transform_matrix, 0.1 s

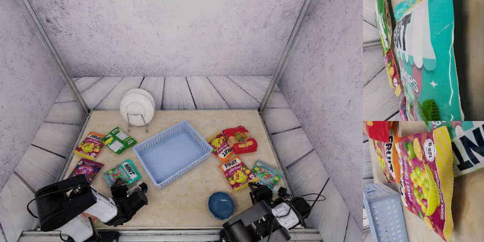R 185 -361 73, 81 28 -51, -49 -14 -86, 46. L 232 242 29, 85 37 -38, -37 -10 -92, 45. Camera -134 -54 893, 66 0 -75, -1 -100 -1
right matrix: 0.314 -0.489 0.814 0.185 -0.949 -0.144 0.280 -0.361 -0.020 -0.860 -0.509 0.073; gripper: 0.046
left matrix: 0.383 -0.370 0.847 0.232 -0.922 -0.100 0.374 0.242 -0.054 -0.924 -0.379 0.029; gripper: 0.045

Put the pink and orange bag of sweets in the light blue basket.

right matrix: 0.316 -0.488 0.814 0.185 -0.949 -0.146 0.281 -0.361 -0.018 -0.860 -0.509 0.073
left matrix: 0.342 -0.398 0.851 0.241 -0.939 -0.120 0.321 0.235 -0.026 -0.909 -0.415 0.024; gripper: 0.046
